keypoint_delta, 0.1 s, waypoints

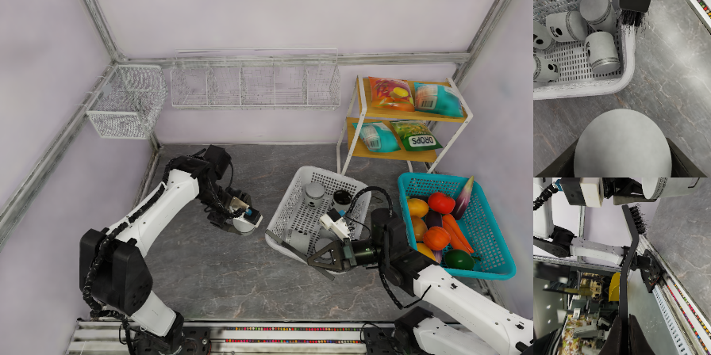R 101 634 258, -98 13 -11, 10 96 25, 8. L -75 667 390, 50 86 -4, -50 25 -83, 65. Camera 852, -1 78 63, 100 2 0

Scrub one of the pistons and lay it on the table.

R513505494502506499500491494 L499501506500501518484508497
